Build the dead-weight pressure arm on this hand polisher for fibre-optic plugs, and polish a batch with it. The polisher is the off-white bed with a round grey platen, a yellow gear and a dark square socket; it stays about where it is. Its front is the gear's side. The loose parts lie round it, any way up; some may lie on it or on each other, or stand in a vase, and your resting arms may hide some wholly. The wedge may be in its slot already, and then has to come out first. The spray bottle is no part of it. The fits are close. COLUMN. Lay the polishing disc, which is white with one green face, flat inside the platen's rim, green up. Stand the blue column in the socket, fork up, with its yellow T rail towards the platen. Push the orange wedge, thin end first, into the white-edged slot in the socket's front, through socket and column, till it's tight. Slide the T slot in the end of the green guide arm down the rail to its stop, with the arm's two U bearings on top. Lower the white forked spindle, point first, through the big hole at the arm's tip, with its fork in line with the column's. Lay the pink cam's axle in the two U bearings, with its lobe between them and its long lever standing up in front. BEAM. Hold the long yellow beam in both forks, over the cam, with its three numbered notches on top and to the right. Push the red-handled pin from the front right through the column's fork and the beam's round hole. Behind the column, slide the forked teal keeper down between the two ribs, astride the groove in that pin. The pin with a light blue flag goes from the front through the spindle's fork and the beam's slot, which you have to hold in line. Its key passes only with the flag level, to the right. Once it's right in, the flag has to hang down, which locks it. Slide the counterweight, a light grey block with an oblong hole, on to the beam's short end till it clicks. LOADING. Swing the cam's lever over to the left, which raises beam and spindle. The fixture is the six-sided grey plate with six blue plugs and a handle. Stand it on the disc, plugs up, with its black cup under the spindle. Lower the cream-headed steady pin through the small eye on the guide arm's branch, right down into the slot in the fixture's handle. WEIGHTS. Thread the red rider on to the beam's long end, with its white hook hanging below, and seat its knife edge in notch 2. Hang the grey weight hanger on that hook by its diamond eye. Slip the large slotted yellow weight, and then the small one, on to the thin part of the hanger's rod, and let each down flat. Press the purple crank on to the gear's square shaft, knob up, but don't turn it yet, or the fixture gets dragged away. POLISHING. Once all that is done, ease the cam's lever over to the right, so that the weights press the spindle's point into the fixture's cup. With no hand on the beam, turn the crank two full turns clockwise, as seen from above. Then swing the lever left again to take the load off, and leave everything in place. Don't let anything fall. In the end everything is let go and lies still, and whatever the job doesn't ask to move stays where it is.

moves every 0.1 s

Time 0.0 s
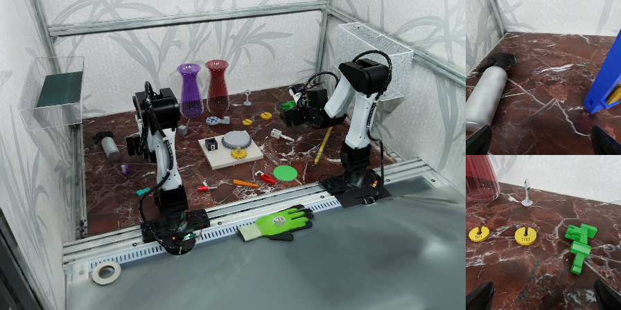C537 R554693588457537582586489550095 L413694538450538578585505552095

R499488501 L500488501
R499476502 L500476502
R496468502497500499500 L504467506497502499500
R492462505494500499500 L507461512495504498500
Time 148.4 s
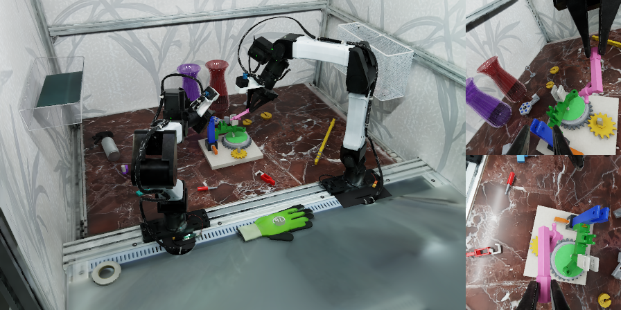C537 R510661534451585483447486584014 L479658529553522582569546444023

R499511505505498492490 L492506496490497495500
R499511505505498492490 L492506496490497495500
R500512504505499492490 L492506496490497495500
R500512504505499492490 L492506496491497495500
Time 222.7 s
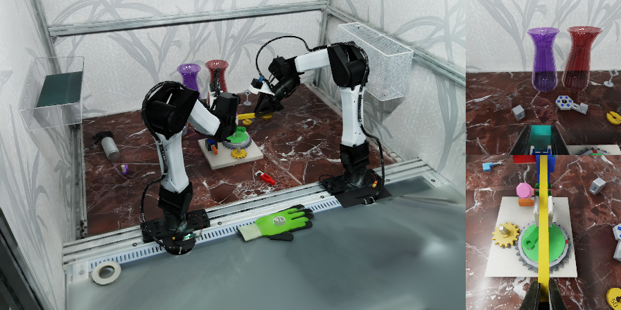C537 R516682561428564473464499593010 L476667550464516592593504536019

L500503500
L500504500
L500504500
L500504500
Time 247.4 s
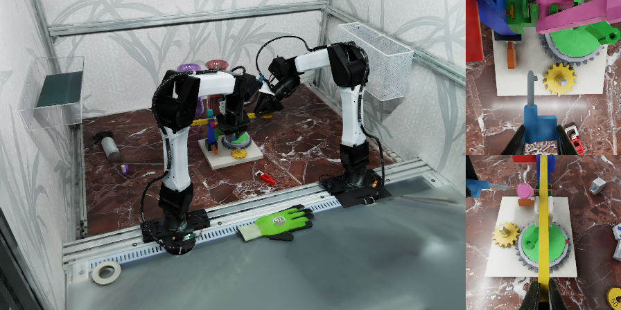C537 R516682561428564473464499593010 L498684524494596528594495535029

L524490525509497499490
L518491519507497499490
L514492519506498499490
L511493518505498499490
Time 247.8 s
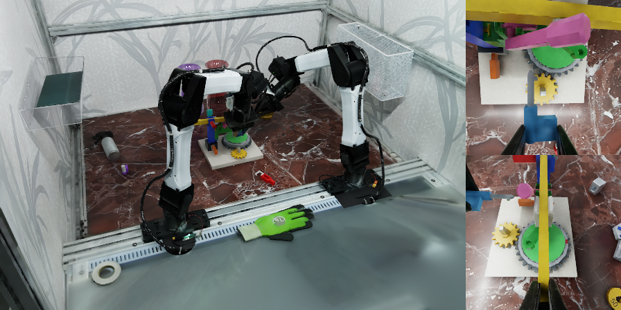C537 R516682561428564473464499593010 L503682530494594534593493537029

L510493517504499499490
L510494515504499499490
L509494514504500498490
L509495513503500498490
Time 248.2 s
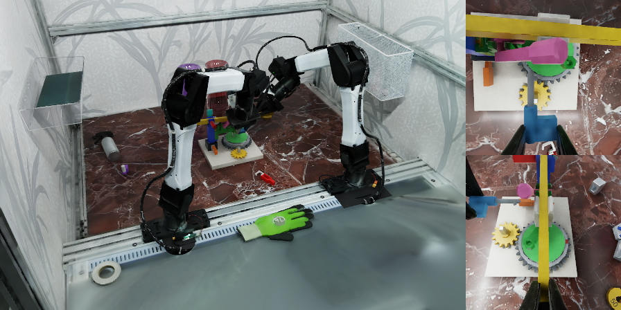C537 R516682561428564473464499593010 L504682533493593536592492537029

L509495513503500498490
L510495514503500499490
L508495511
L506495508
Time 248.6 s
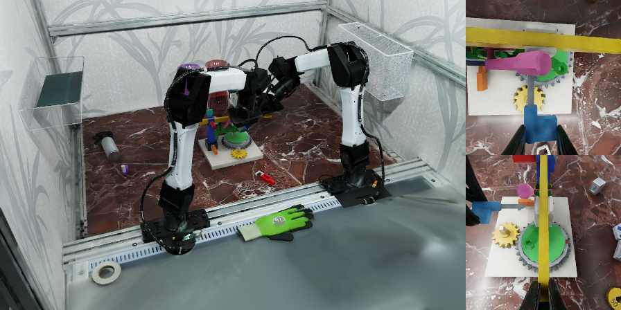C537 R516682561428564473464499593010 L506682535494593537592491537029

L504496505
L504496505
L504496505
L504496505
L504497504
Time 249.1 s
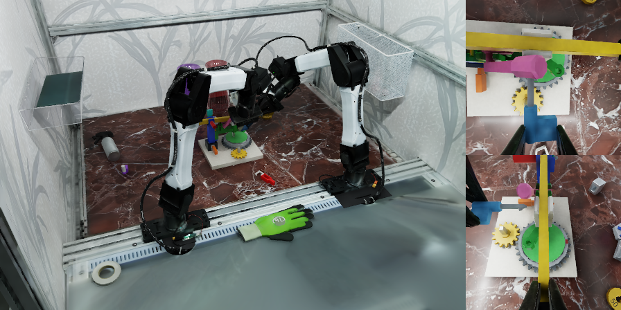C537 R516682561428564473464499593010 L506681536494592538592491537030

L503498502
L502500501
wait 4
L500499501
L499500502500500501490
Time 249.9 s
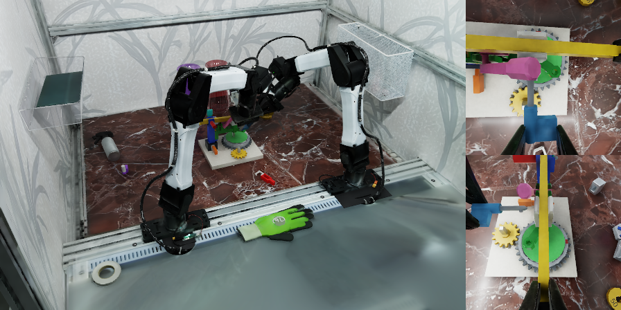C537 R516682561428564473464499593010 L507681537494592539592490537030

L498500503
L497500503499501502490
L497500502
L497500502499501503490
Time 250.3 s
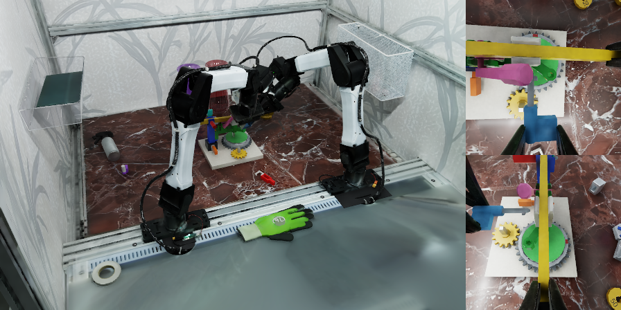C537 R516682561428564473464499593010 L508680538495592539592490537030

L496501500498501503490
L495502500498501503490
L494502500498501502490
L494502500498502502490
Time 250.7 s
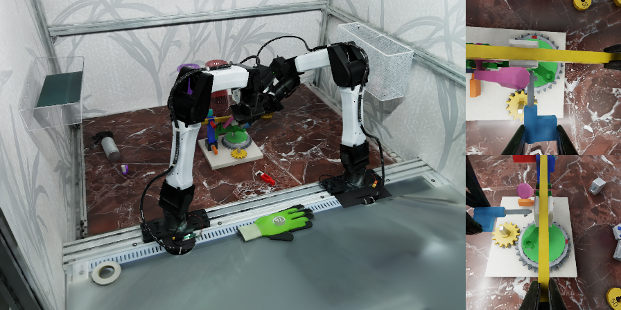C537 R516682561428564473464499593010 L508680539494592539592490537030

L494502501498501502490
L494502501
L494502501
L493502499
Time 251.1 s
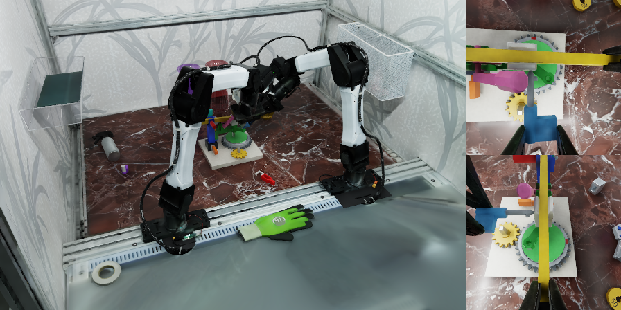C537 R516682561428564473464499593010 L508680539494592539592490537030

L493501499
L494501499
L494501499
L495501499
L497501499
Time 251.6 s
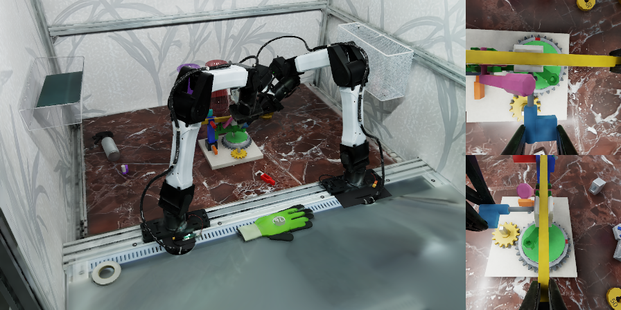C537 R516682561428564473464499593010 L507680539493592538593492537030

hold
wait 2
L501500500
L500500502
L500500503
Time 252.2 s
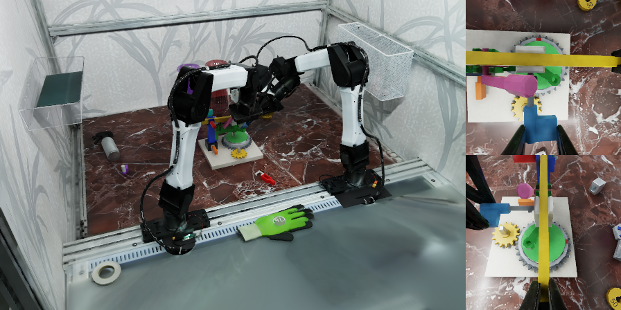C537 R516682561428564473464499593010 L506680540492592538593493536030

L500500504
L499501505
L499501505
L499500505499501500490
